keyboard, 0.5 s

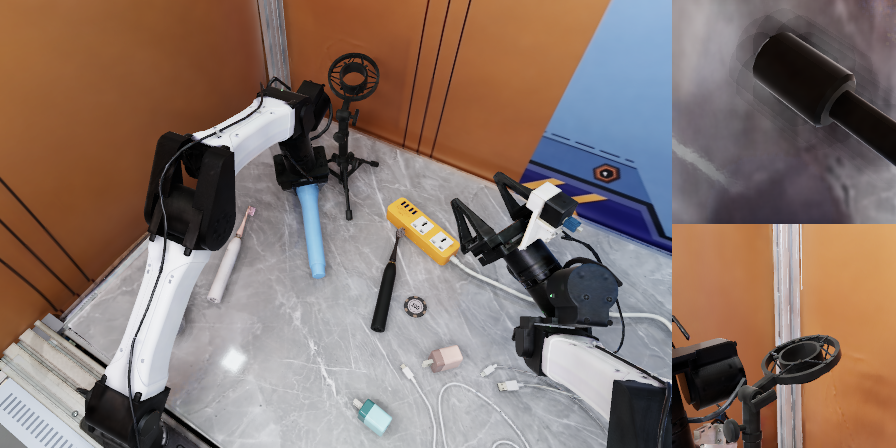R 212 478 407, -53 -32 78, 82 1 57, 85. L -60 684 602, 8 98 17, 98 -11 17, 48. Camera 709, 0 80 59, 100 0 0

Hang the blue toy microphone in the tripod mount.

L> d1 r36 s20 k1 x44
